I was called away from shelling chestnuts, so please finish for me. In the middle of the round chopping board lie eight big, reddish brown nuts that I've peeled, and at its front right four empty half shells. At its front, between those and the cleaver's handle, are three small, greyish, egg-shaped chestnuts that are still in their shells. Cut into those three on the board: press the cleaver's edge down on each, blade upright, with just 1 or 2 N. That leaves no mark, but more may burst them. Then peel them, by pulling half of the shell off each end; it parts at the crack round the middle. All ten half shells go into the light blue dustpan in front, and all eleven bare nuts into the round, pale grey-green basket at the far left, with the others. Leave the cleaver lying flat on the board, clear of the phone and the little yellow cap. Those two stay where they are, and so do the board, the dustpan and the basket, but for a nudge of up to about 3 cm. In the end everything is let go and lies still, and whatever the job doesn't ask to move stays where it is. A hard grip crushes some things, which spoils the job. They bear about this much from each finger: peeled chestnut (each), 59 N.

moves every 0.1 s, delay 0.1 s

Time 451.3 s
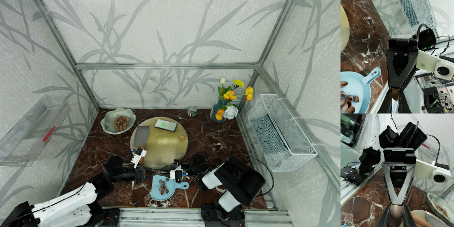C549 R484679315401495490494450586020 L482678316597521513525416453010

R504507504497502498490 L483503498
R506509504496503497490 L483504498
R507512505496503497490 L484506499498498502491
R505510502496502497490 L487507498498499502491
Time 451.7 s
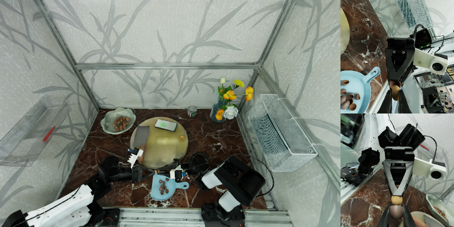C549 R485679316400495492495450587020 L478676315597519514523416451010

R501504499 L489508498497499503491
R500503499 L490508499497498503491
L493506499498498503491
L495507500498498502491
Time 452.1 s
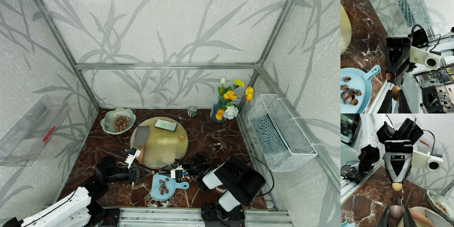C549 R485680316400497492495452587020 L476676314597519513523416452010

L496507501498498502491
L496507502499498502491
L496506502499498502491
L497505502499498502491
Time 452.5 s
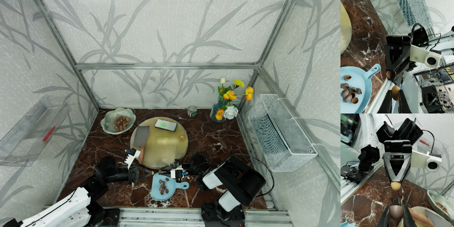C549 R485680316400497492495452587020 L476677314597520513524415452010

L498504501
L499502501
L499501502
L500500502
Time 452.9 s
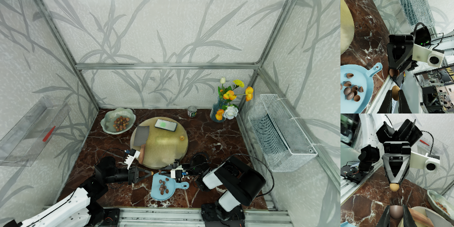C549 R485680316400497492495452587020 L475678314597522513525415454010

hold
hold
hold
hold
